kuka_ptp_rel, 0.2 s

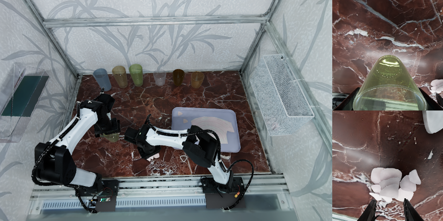R joints 66 119 88 -60 0 40, 158 46 38, -1 -2 -100, 44 -90 1, 38. L joints -14 85 66 -71 0 -27, 240 243 122, -1 0 -100, 22 -98 0, 72. Camera -132 -36 963, 51 0 -86, -2 -100 -1

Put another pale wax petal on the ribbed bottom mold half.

R: PTP_REL {A1 -2.54, A2 -2.30, A3 -2.18, A4 -0.21, A5 -0.09, A6 -3.17}
R: GRIP(42.3)
L: GRIP(51.9)
